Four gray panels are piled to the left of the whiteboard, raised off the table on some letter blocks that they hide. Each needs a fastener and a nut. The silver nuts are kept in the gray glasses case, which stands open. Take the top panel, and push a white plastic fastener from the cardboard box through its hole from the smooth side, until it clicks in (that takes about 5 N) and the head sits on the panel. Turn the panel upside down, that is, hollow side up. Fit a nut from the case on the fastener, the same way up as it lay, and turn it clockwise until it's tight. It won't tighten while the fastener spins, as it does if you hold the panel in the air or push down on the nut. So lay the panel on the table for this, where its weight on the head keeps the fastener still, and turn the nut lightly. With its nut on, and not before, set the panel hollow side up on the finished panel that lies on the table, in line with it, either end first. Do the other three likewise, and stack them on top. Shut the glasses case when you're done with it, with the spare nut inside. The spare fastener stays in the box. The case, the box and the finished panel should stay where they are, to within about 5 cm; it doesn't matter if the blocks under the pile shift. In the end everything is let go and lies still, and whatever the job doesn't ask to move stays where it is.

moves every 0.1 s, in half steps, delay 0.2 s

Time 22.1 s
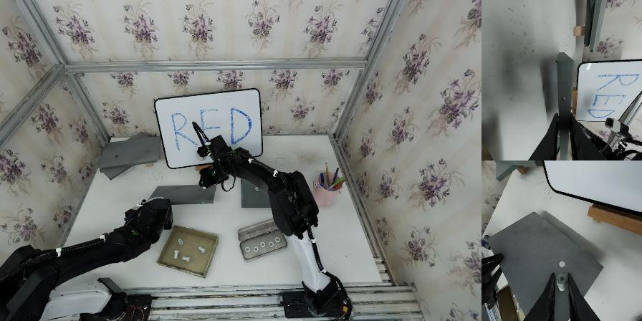C549 R460694382441579517569538562015 L432695363498552586497414551012

R498512494 L493530488492500506490
R498508494 L495518493
R497504497 L497506497
L497504499
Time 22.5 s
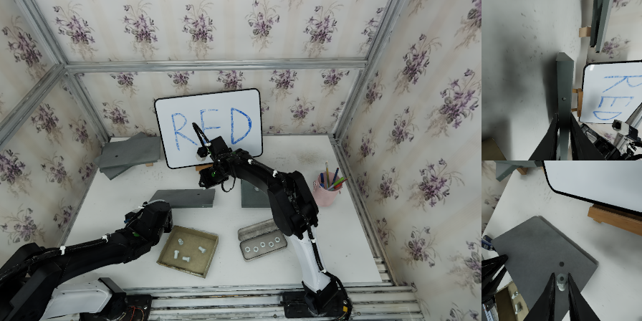C549 R460695382441579517569538562015 L431698361497554584499416554012

L497504499
L497504499
L497504499
L499504498
L499504498
L499504498
L497504499
L499504498
L499504498
L499504498
L499504498
L499504498
L499504498
L497504497
L498504496
L498504496
R489508505 L499504498
R477516508503500501490 L498504496
R472516512 L499502498
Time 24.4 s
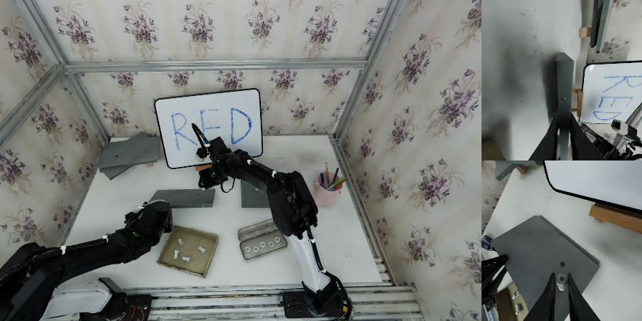C549 R459695382441579517569538562015 L431699361497554584498416554012

R471510514506502504490 L499502498
R473498518509502505490 L499502498
R476490521509502507490 L499504498
R478490520507502506490 L499502498
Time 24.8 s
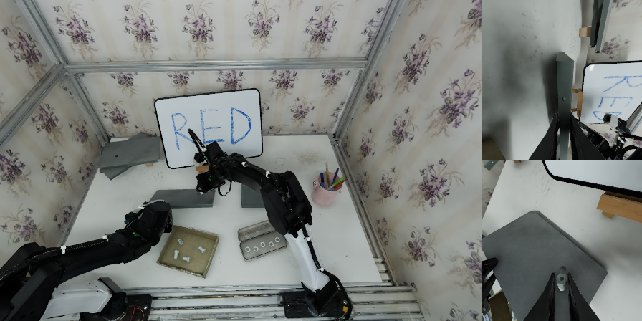C549 R457701381442580515569538562015 L431699361497554584498416554012

R481490517507502506490 L499504498
R487490514506502504490 L499502498
R488492512506502504490 L499504498
R491496510505502502490 L499502498
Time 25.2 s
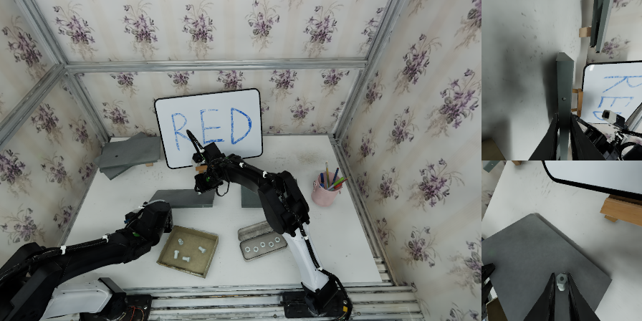C549 R455702382442580515569539562015 L431699361497554584498416554012

R493500509
R496498511
R496496511
R497496508 L499502498
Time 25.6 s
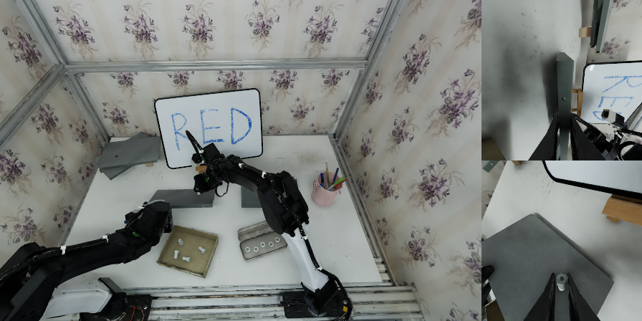C549 R454703382441580515569538562015 L431699361496554584498416554012

R497496508 L497502499
R497496508
R497496508
R498496505
R498498505
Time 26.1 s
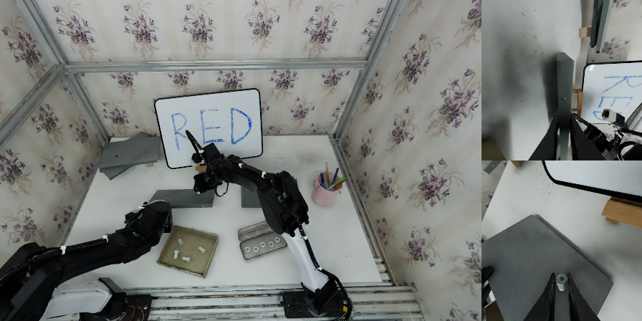C549 R454703383441579516569538562015 L431699361496554584498416554012

hold
hold
hold
hold
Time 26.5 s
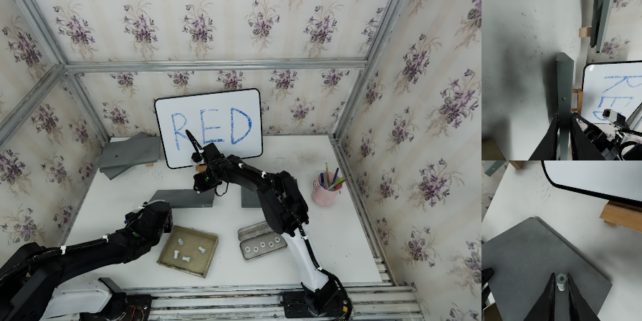C549 R453703383441579518569538562015 L431699361496554584498416554012

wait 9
R498500501
R498504501
R498508501
R498508501
R498510501
R499512498
R501514497
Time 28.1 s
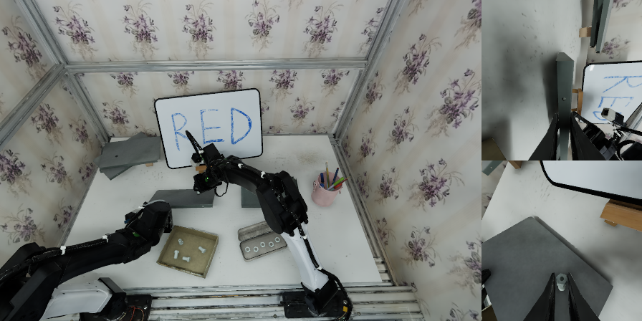C549 R453703384441579518569538562015 L431699361496554584498416554012

R502516495
R503520492
R504524489
R505526487
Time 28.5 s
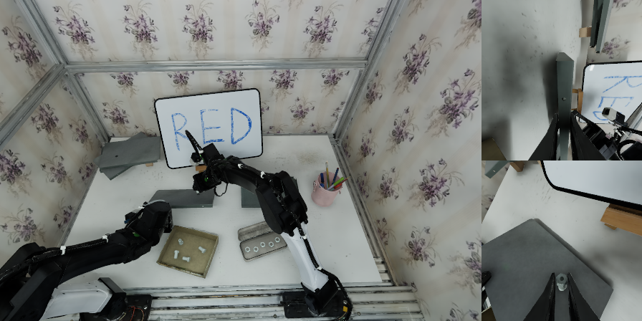C549 R452703384440578519568538563015 L431699361496554584498416554012

R505526487
R509522490503504503490
R509518492511508511490
R509516492515510515490
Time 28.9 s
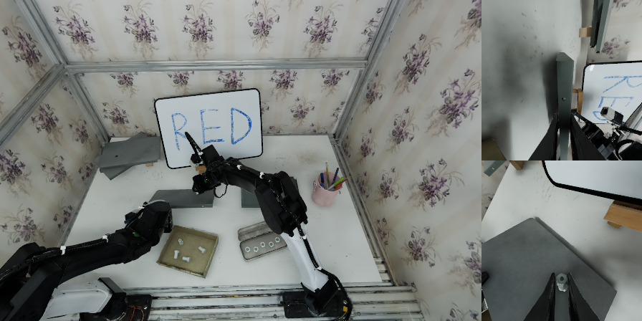C549 R452704384440578519568538563015 L431699361496554584498416554012

R509514492517512514490
R509514492517512514490
R509514490516512513490
R506516489509510507490
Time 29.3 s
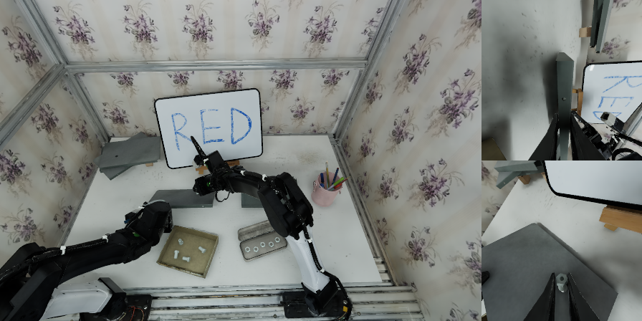C549 R453704384434569528567539563015 L431699361496554584498416554012

R505516487504506500490
R506518484
R507520482496500495490
R507518482496498495490
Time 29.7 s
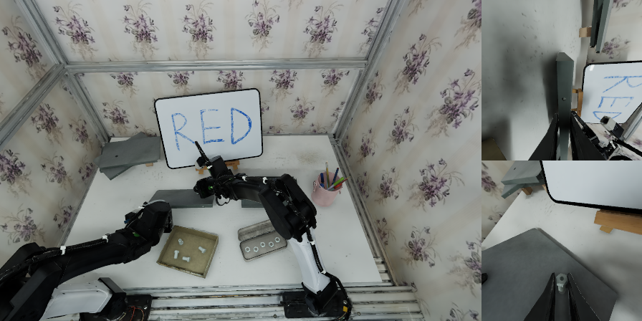C549 R453704384432564535568538562015 L431699361496554584498416554012

R507518482495498493490
R507518482495498493490
R507518482495498493490
R507518482493498494490
R507518482493498494490
R507518482494498496490
R507518482494498496490
R508518483493498494490
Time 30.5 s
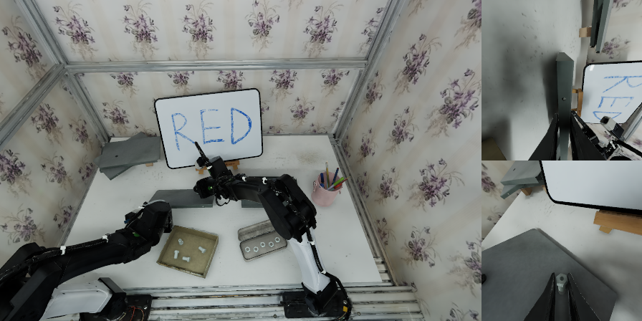C549 R453704384432564536568538562014 L431699361496554584498416554012

R508518483493498494490
R508518483493498494490
R506516484493498494490
R505514487493498494490
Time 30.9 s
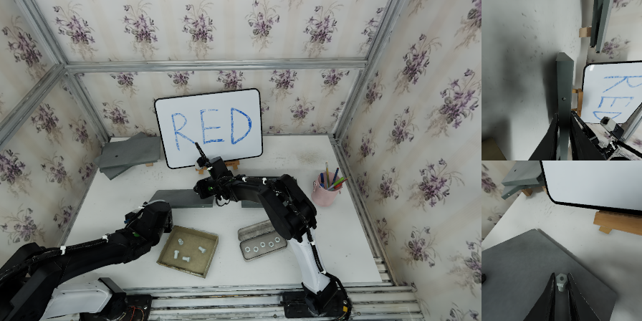C549 R453704384432563537568538563014 L431699361496554584498416554012

R505514487494498496490
R505514487494498496490
R507512486494498496490
R507510486494498496490
R510506487494498496490
R506490499
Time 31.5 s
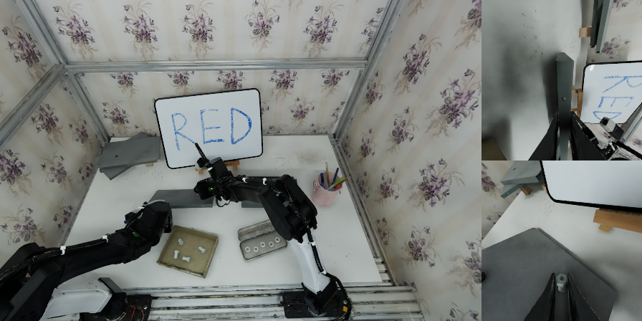C549 R454705383432565536569538562015 L431699361497554584498416554012

R508488499
R508484499
R509484501
R508484503
R506484504
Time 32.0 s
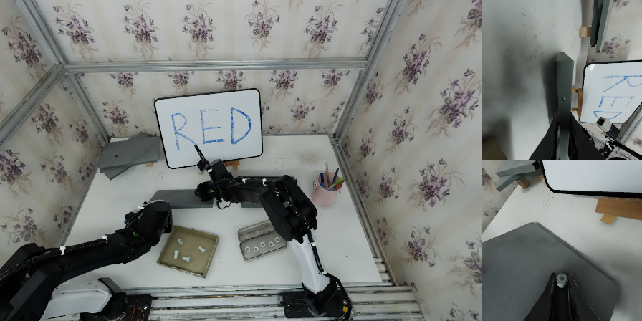C549 R454707381433566534569538562015 L431699361497554584499416554012

R506484504
R506484504
R506484504
R506484504
R506484504
R504484505
R502486506
R503486507
R502486506
R503486507501500502514
R503486507501500502510
R503486507501500502507
R496480506
R497480508
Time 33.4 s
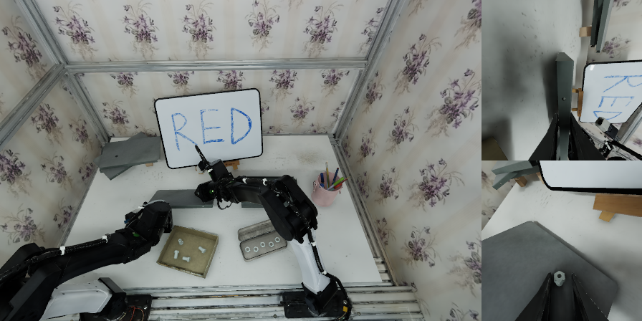C549 R455707381434567534570537561024 L431699361497554584499416554012

R497480508
R497482508
R499476509501498502500
R500472511500496500500
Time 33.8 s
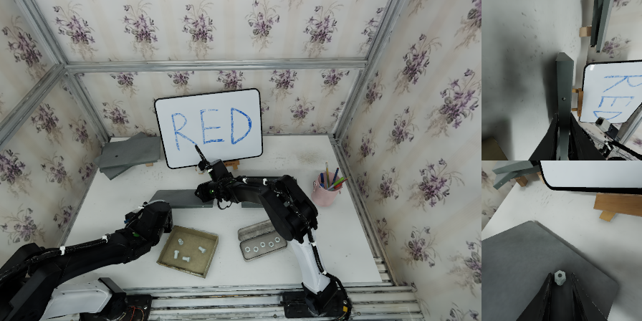C549 R455707381434567533570538561023 L431699361497554584499416554012

R502468510497496499500
R503466512497496497500
R503464516499498498500
R502460521501498497500
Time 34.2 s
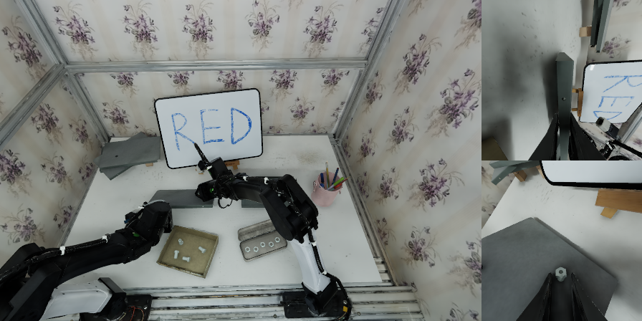C549 R456707380435570530569538561023 L431699361497554584499416554012

R499464524
R496466526509500505500
R494468531512502508500
R492470532512504508500
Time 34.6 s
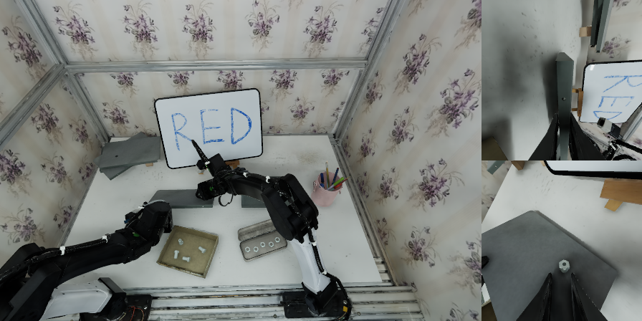C549 R457705378438576522569539561023 L431699361497554584499416554012

R492470532512504508500
R492470532512504508500
R492470532513504510500
R490470533513504510500
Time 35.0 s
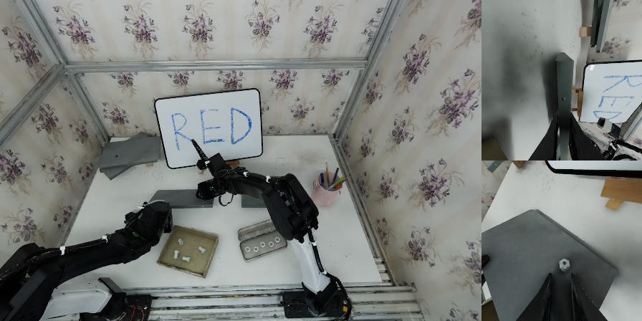C549 R457705377438576521569539561023 L431699361497554584499416554012

R488472529512504508500
R488476523512502508500
R491484515509502505500
R497496508
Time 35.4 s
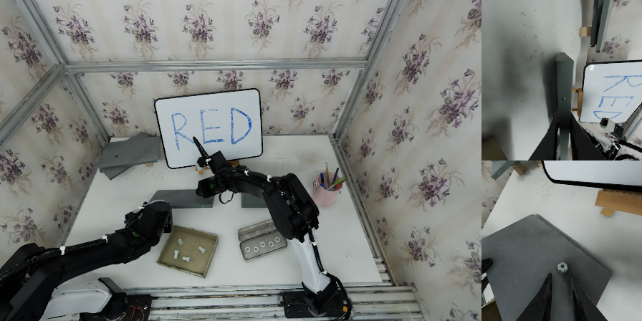C549 R457703380437574524569539561023 L431699361497554584499416554012

hold
hold
R502504499
R501504497
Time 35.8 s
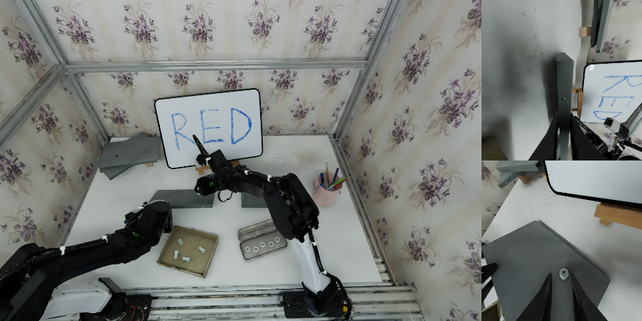C549 R456701382436572527568538562023 L431699361497554584499416554012

R501504497
R501504497
R501504497
R501502497
R501504497
R501504497
R501504497
R501504497
R501502497
R497506503500500500484
R491510510501500502484 L500500500
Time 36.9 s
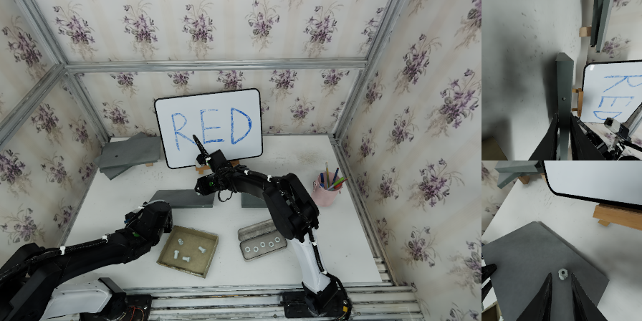C549 R456701382436572527569538562023 L431699361497554584499416554012

R486514513501500502493
R480520515
R481524512
R488526507
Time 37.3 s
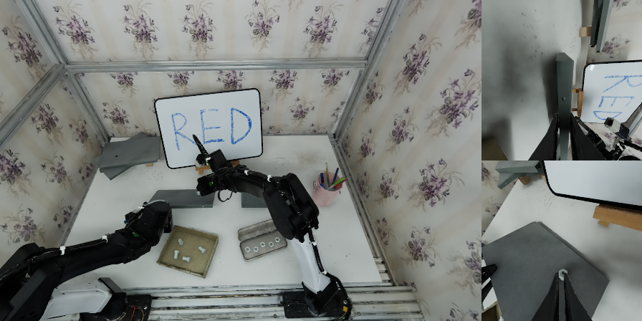C549 R455701382436571528569538562005 L431699361497554584499416554012

R493524503
R492524501
R501542487494500496500
R507558471487498490500
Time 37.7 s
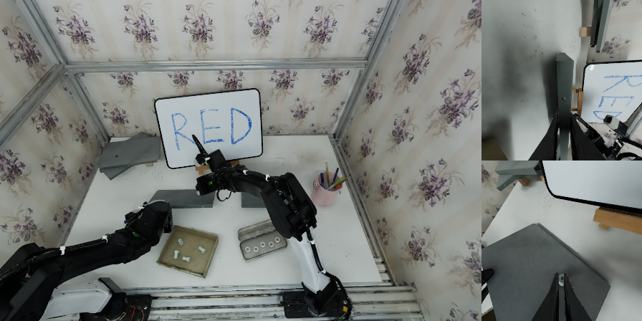C549 R455702383435571528569538562005 L431699361497554584499416554012

R514574457481496486500
R518580451478496483500
R515570459479496487500
R520580450475496482500
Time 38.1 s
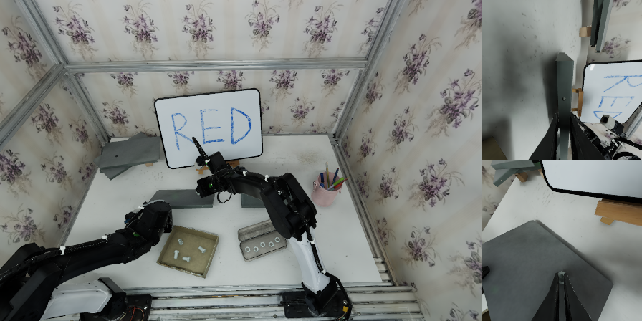C549 R455704382436572527569538562005 L431699361497554584499416554012

R525590441472496481500
R526598434469494478500
R526598434469494478500
R530602428467494475500
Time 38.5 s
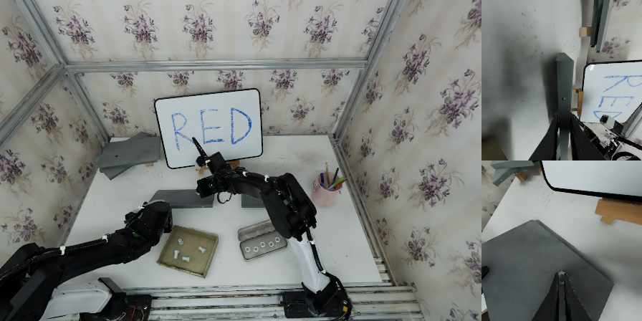C549 R455704382436572527569538562005 L431699361497554584499416554012

R533606425465494474500
R534610422465494474500
R535612420462494473500
R536618417461494471500
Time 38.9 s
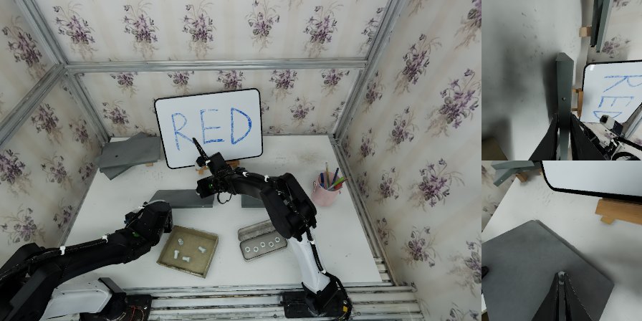C549 R455704382436571527569538562005 L431699361497554584499416554012

R536616417461494471500
R536616417461492471500
R536616417461492471500
R536616417461492471500
R536616417461494471500
R536616417461494471500
R536616417461494471500
R536616417461492471500
R536616417461492471500
R536616417461492471500
R536616417461494471500
R536616417461492471500
R536616417461492471500
R500500500500500500500
hold
R502506495
R502508495
R510526478491498493500
R518544462484496487500
R517544462484496487500
R524558450478496483500
R529570440474496481500
R532578432471494478500
R531578435471494478500
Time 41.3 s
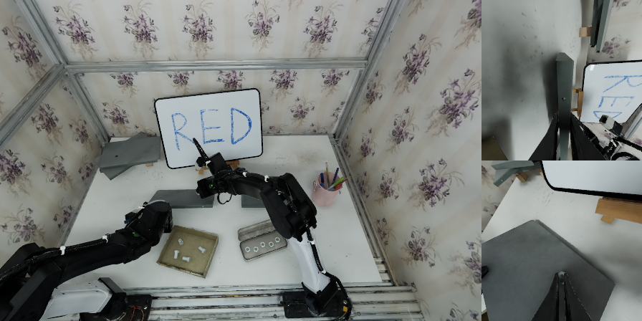C549 R455705382435571527569539561005 L431699361497554584499416554012

R531578435471494478500
R531582430468494477500
R534588427468494477500
R537592423466494476500
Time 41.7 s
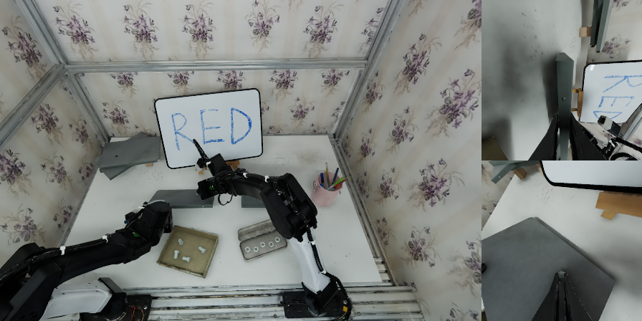C549 R456705381436572526569539561005 L431699361497554584499416554012

R537596419465494474500
R538600416462492473500
R541604413461492471500
R541604413461492469500
R541604413459492470500
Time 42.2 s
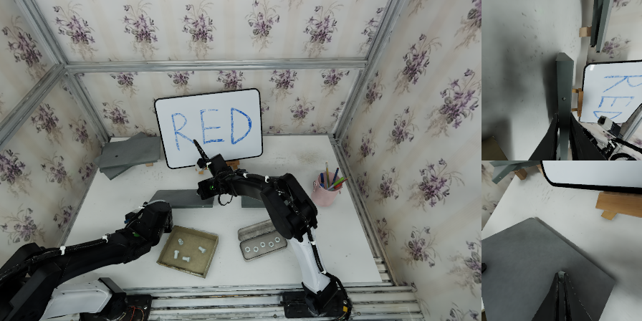C549 R456705381436572527569539561005 L431699361497554584499416554012

R541604413459492470500
R541604413459492470500
R541604413459492470500
R541604413461492469500
R540604411459492470500
R541604413459492470500
R541604413461492469500
R541604413459492470500
R541604413459492470500
R541604413459492470500
R541604413461492469500
R533584429471494478500 L499498498
R524562449480496485500 L500496496
R515544465487498490500 L500496496
R507524482496500495500 L499496498
R509504492496498495500 L499494498
R512484502498498496500 L499494498
R529464492504494494522 L499494498
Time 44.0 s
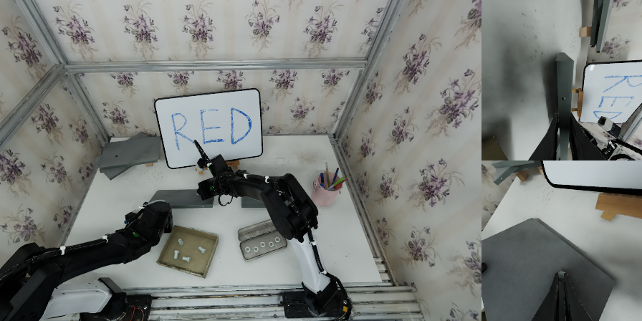C549 R456705381435571528568539562005 L431699361497554584499416554012

R546444480508488492522 L497494499
R561432470514482492511 L499494498
R565438463517480493500 L500496500
R559458460514478492500 L501496502
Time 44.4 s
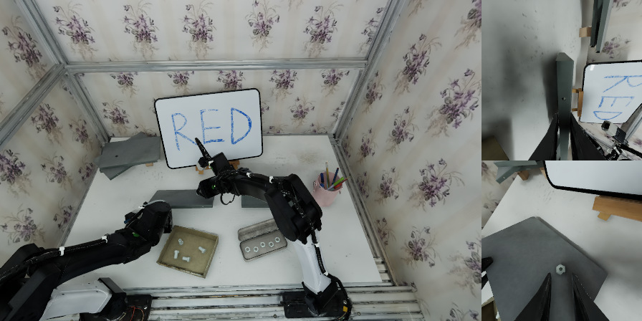C549 R459701380436572528568536564026 L431698361496554584499416554012

R538486466508482492500
R530496470505482491500
R527496471504484494500
R529492470504486494500
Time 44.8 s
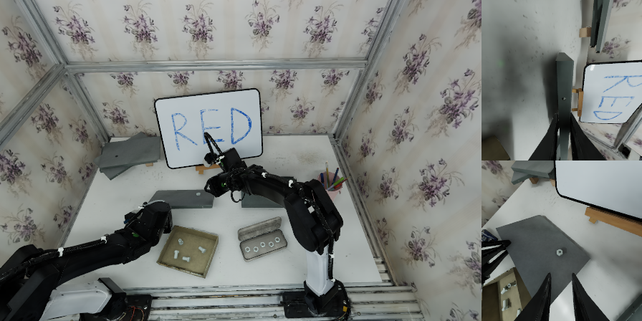C549 R467692376436570530564529571026 L431698360496555584499416555012

R526484474505488496500
R521484478504488498500
R519490479503490497500
R521496478501490497500
